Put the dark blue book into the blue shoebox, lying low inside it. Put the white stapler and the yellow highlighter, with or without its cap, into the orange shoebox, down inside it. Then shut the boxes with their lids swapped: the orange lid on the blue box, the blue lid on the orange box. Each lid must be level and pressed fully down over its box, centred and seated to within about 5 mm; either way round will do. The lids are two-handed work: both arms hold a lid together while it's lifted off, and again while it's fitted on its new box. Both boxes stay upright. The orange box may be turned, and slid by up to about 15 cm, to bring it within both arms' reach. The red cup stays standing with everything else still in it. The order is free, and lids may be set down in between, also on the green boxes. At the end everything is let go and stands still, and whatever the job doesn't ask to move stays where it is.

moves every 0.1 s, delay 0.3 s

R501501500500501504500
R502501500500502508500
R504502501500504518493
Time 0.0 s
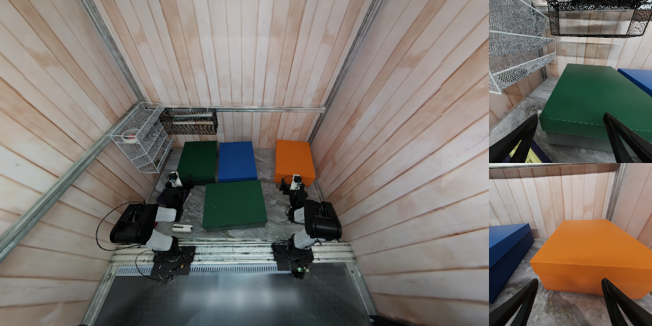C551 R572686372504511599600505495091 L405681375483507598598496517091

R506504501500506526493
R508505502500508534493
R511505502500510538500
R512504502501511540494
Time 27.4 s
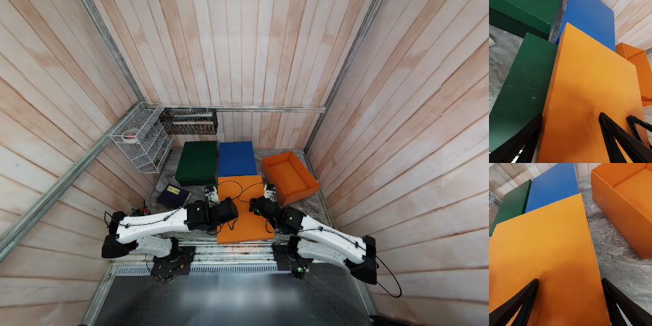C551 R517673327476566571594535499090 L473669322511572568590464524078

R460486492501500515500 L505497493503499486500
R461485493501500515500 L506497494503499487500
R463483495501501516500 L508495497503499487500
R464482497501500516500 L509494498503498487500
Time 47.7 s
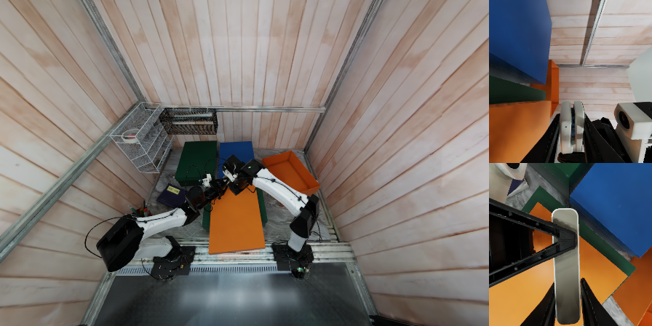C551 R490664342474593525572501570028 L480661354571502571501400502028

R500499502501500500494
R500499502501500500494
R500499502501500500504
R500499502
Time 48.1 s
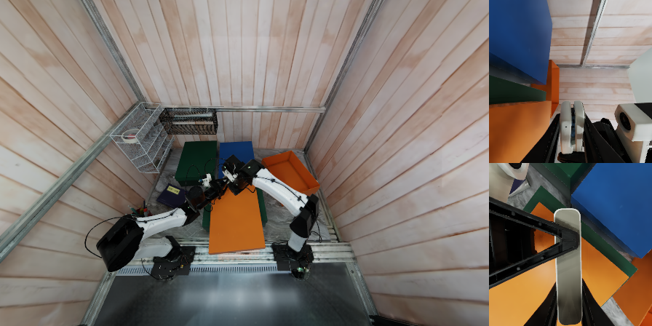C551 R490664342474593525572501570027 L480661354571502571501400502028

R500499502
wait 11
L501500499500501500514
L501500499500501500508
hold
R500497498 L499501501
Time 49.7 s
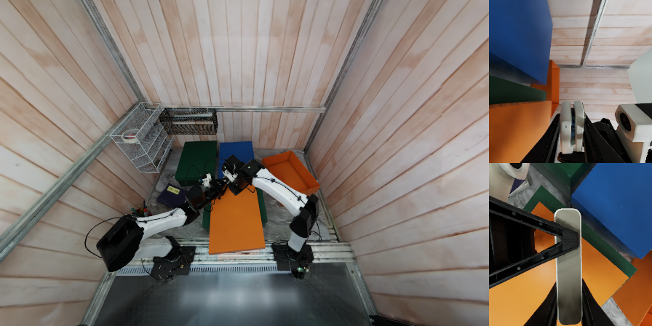C551 R490665342475593525571500570027 L480661354571502571501400502029

R501497496 L498500502
R501497496 L497500502
R501498496 L497500503
R501498495 L497500502501498500515
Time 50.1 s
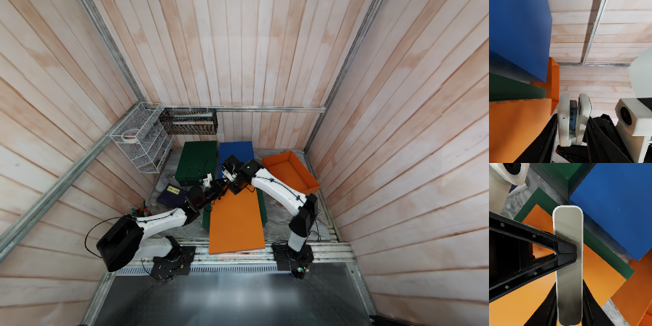C551 R489665344475593527571498570027 L481661353573502569501400502035

R501498496 L498500500501498500515
R501498496 L494500495501499500508
R502498497 L489500491
R509498500499501500500 L481501483
R517498504499503500500 L476504478499499502500
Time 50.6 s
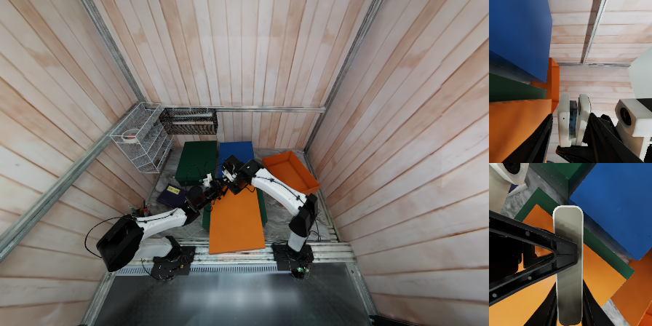C551 R489665344475593527571498570027 L481661353572502569501400502050

R529499509499504500500 L473507483498498506500
R540502514499506500500 L473509491497497509500
R542505514499505499500 L477514496495497512500
R540505514500504499500 L479519500493498516500
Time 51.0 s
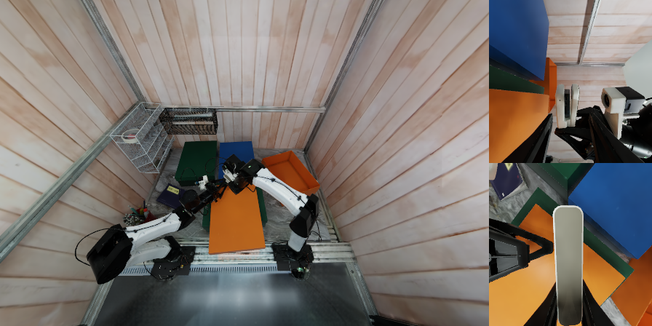C551 R491664344475593527573500569027 L475657348572499570499400499050

R538505514500503499500 L479518503493498518500
R539506515500503499500 L477512507494497518500
R527505511 L485508504495499514500
R527505511500501500500 L485507503495499515496
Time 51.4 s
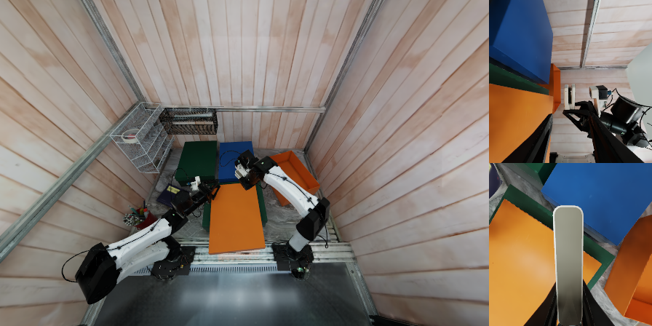C551 R505664349477593529579500562027 L467657347568506573507400501050

R529505512500502500500 L483507503495499516500
R536506515500503500500 L477504506496497517500
R528505513 L483503504497498513500
R527505512500501500500 L483505503496499514500
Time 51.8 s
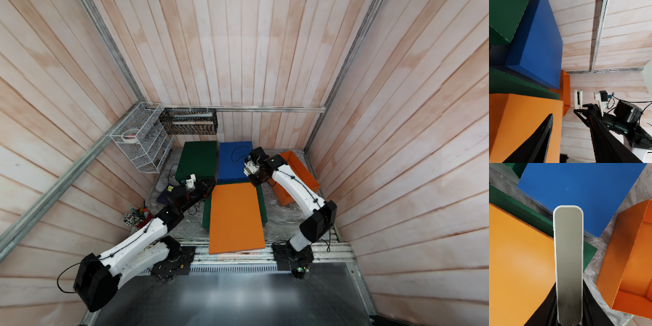C551 R516664353479593530582500557027 L461658349563518575521402505047

R528506513500501500500 L482506503496499515500
R535507515500502500500 L476503505496497517500
R529507512 L483503504497499513500
R527508511500500500500 L483505504496499514500
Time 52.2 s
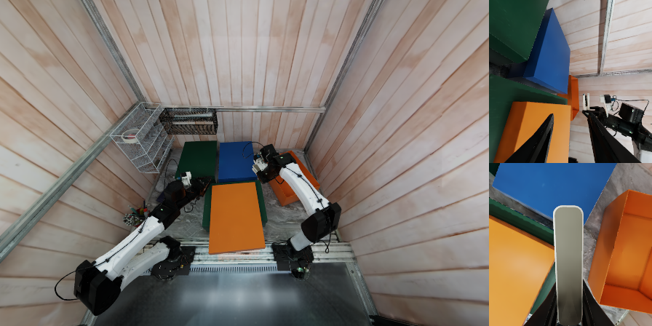C551 R527664357481593531586500552027 L455657351557527577533406509046

R528510513500500501500 L481507505495498515500
R533512515500501501500 L476504506495497517500
R526511513 L482502504497498513500
R524514513499499500500 L481504504496497514495
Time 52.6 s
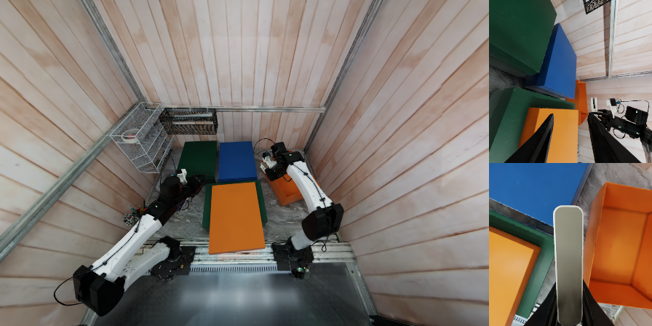C551 R540665362483593532589500546027 L448657354549537579546412512046

R526517515499499500500 L479506505495497515495
R533521518498499501500 L473504508495495517500
R527521516 L478502506497496514500
R525522516498499500500 L478503504497497514500
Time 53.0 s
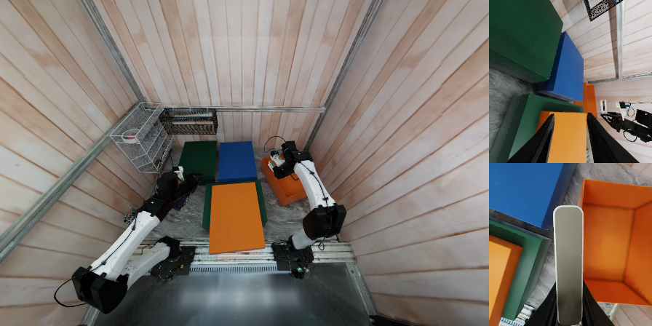C551 R550665365485593535591499542027 L443656355543545579556419515042

R526520517498499501500 L476504504496497515500
R532521520499500501500 L471502506495496517500
R527518517 L478502505496497513500
R526516519500499501500 L478504499494499513495
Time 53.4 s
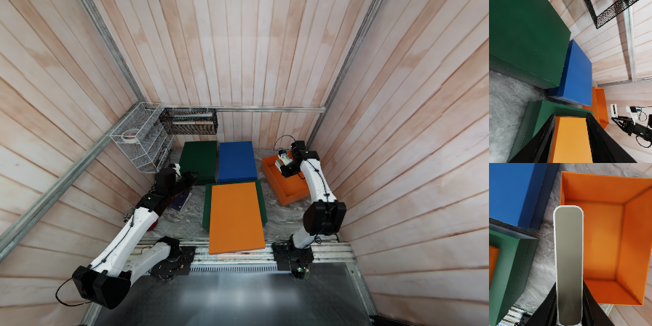C551 R560668368487593535592499539027 L437655357535550579565426518042

R527513521501499501500 L475507495492500513495
R533514524501500502500 L470506493490501514500
R527514519 L478506494492501511500
R525521517499499501500 L477509488488504511500
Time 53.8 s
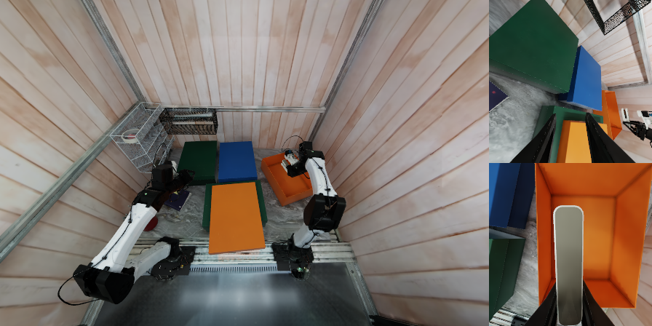C551 R571673372488593534593499536027 L429654358525557578574436523037

R523525517500499501500 L474511483485507511500
R521525517 L473509483485507510500
R518536514 L474510480484509510494
R510544511 L475513476482511511494
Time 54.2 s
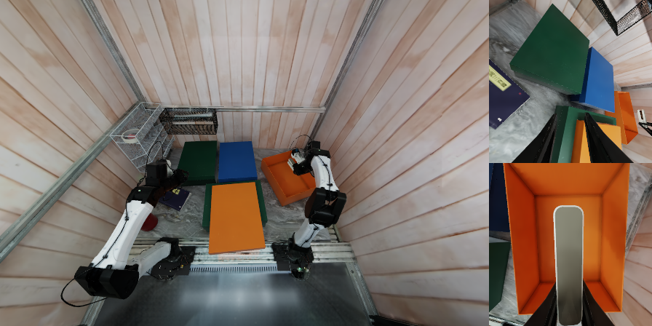C551 R581676377489593534595499532027 L420654357517566573580447528037

R503544507499498502500 L478513478483509509500
R500550506499498502500 L477512477483510509500
R501552507 L476512475482510509500
R501550505 L476510477483509509500
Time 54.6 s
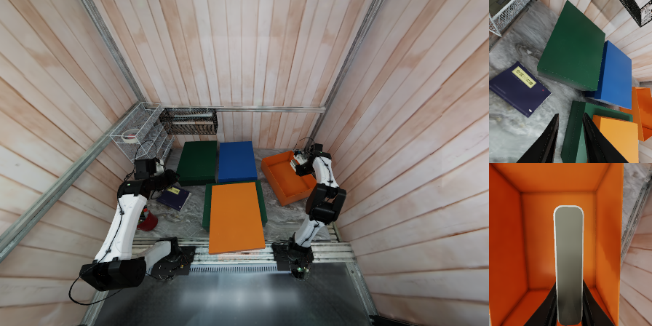C551 R586683379490593535595498531027 L411655353513575565586459531032

R501550505 L474511475482510510494
R501549506 L470512473480511511494
R500540506 L474510476483508509500
R500537504 L473511474482508509500
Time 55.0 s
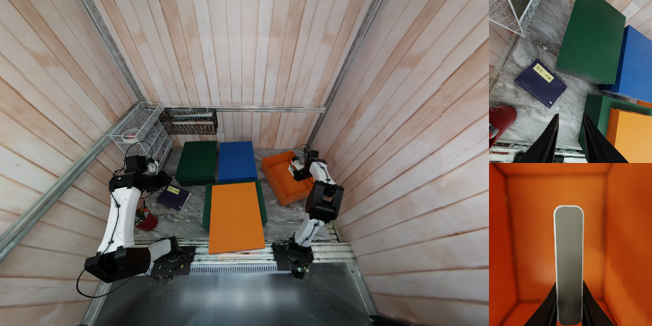C551 R586697379490593534595499531027 L401656348508585552592474530029

R500535504 L472512471481509509500
R499530502 L475510475483507507500
R499529500498498503500 L475511471483508506500
R498526499498498503500 L475513467483509504500
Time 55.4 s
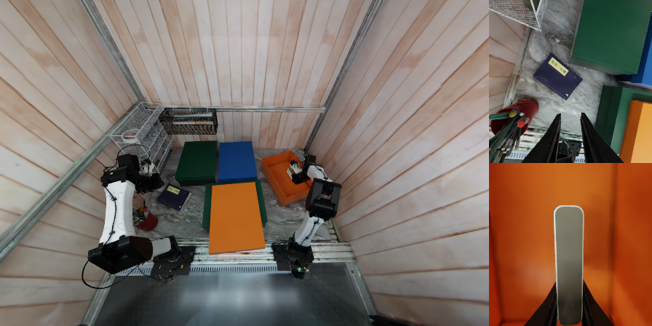C551 R587705380490593536595498531027 L391658343501592539596488527026

R498523498498498502500 L477511469485507503500
R497520496498499502514 L477512468485508502500
R497519495497499502505 L477513466485509501500
R497518495497499503500 L479512468486507501500
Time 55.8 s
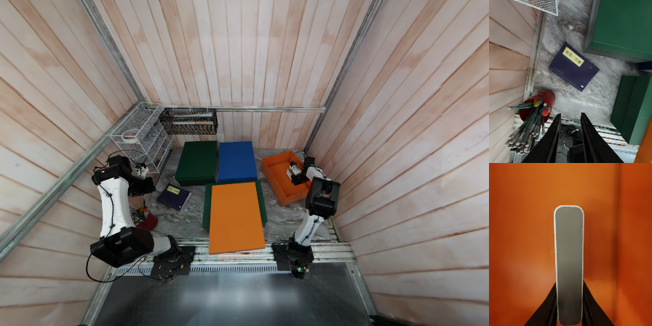C551 R587709381490593537595498531027 L381660336496596527597497523026

R497517494496499503508 L478513467485508501500
R496517493496499503512 L477513466485509500500
R497515493496499502507 L482512471487507499500
R498503494497499502500 L487510476488506498500
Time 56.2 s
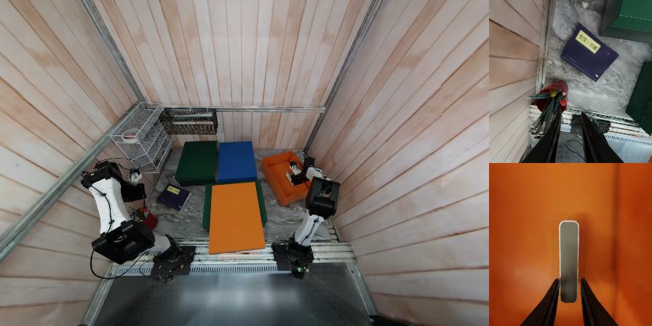C551 R587709382490592538595497531034 L374662329494598519598503519026

R500489497 L492508480490506498500
R500472498 L495507484492504498500
R500457500 L499505488494502497500
R500452502 L503504492495502497500
